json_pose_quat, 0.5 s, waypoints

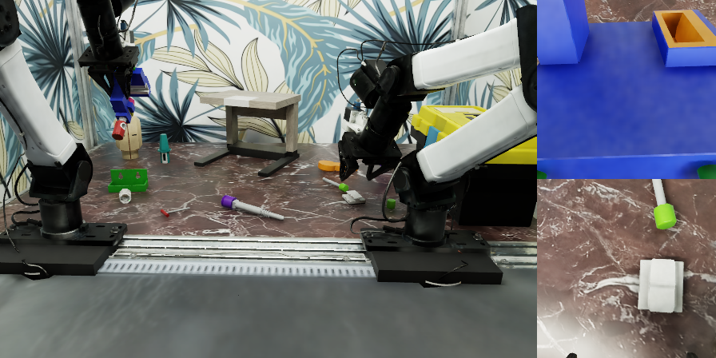R 178 -218 79, 48 22 -85, 31 -95 -7, 58. L 234 271 233, 41 0 -91, -1 -100 -1, 26. Camera -658 -73 354, 95 4 -32, 4 -100 0
{"right": {"position": [0.178, -0.218, 0.079], "rotation": [0.077, -0.951, -0.142, -0.263], "gripper": 0.058}, "left": {"position": [0.234, 0.271, 0.233], "rotation": [0.002, -0.977, 0.006, -0.212], "gripper": 0.026}}

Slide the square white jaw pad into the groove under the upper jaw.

{"right": {"position": [0.179, -0.237, 0.063], "rotation": [0.038, -0.950, -0.115, -0.287]}, "left": {"gripper": 0.000}}
